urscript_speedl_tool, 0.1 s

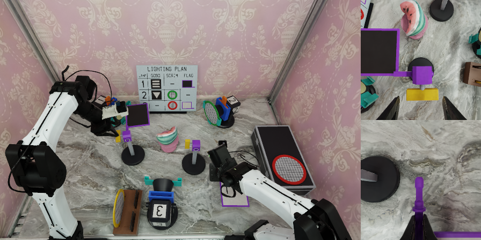R 166 799 393, 3 85 52, 100 -2 -1, 10. L -244 669 502, 50 86 9, 19 -1 -98, 56. Camera 879, 1 77 63, 100 -1 0

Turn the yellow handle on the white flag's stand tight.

speedl(in_tool([0.015, -0.054, -0.108, -0.11, -0.06, 0.01]), a=5) # right
rq_move(255) # right
speedl(in_tool([0.109, 0.062, 0.015, 0.15, 0.31, 0.05]), a=5) # left
rq_move(103) # left
